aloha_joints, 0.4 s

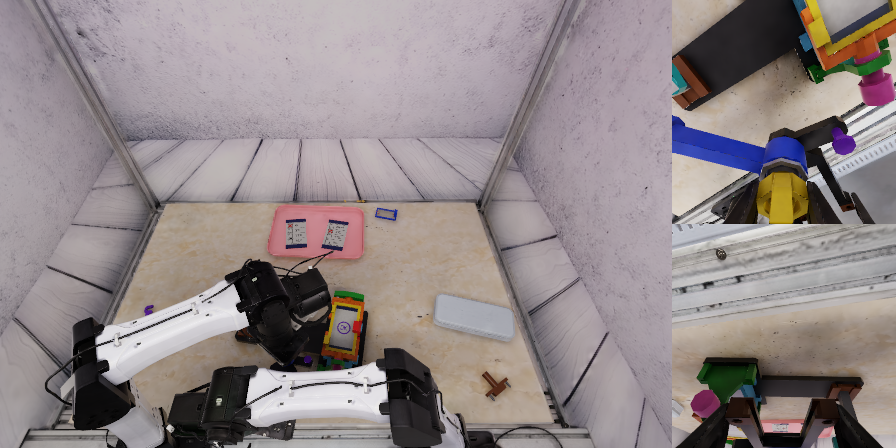R joints 90 114 105 -86 14 -79, 48 60 146, 26 -8 -96, 19 98 -3, 68. L joints -61 96 93 -87 -2 -23, 148 41 190, 4 0 -100, -63 -78 -2, 30. Camera -133 -67 892, 66 0 -75, 0 -100 0
[-1.066, 1.674, 1.629, -1.517, -0.043, -0.397, 0.33, 1.578, 1.992, 1.833, -1.501, 0.252, -1.380, 0.76]

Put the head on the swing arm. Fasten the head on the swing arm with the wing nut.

[-1.072, 1.674, 1.602, -1.487, -0.043, 0.506, 0.28, 1.578, 1.989, 1.833, -1.500, 0.253, -1.384, 0.30]
